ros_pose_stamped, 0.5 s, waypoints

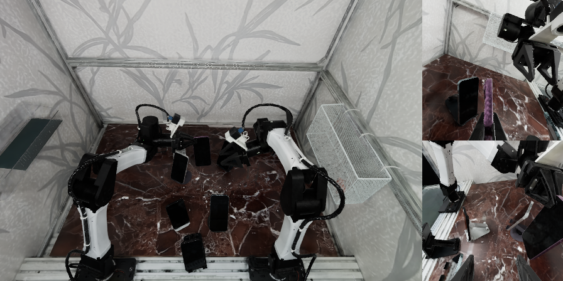R 328 -110 255, -11 93 -36, 98 6 -16, 48. L 430 5 230, 5 -100 -7, -93 -7 36, 8. Camera -116 -47 886, 64 -2 -77, 0 -100 2
right_pose: {position: {x: 0.3282, y: -0.1099, z: 0.2548}, orientation: {x: -0.598, y: -0.568, z: -0.336, w: 0.455}}
right_gripper: {position: 0.0478}
left_pose: {position: {x: 0.4298, y: 0.0052, z: 0.2298}, orientation: {x: 0.612, y: -0.400, z: 0.400, w: 0.553}}
left_gripper: {position: 0.0079}

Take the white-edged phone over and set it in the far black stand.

right_pose: {position: {x: 0.3283, y: -0.1157, z: 0.2740}, orientation: {x: -0.590, y: -0.551, z: -0.365, w: 0.464}}
right_gripper: {position: 0.0477}
left_pose: {position: {x: 0.3542, y: 0.0002, z: 0.2602}, orientation: {x: 0.548, y: -0.437, z: 0.469, w: 0.537}}
left_gripper: {position: 0.0000}
